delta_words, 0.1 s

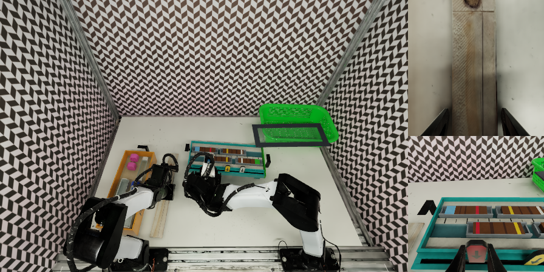R 26 747 456, 8 29 96, 100 -1 -8, 21. L -167 867 398, 4 88 47, 100 0 -9, 54. Camera 883, 0 77 63, 100 -1 0

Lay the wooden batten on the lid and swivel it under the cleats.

R right 0 tipaway 0 close 13 L tipaway 0 close 19
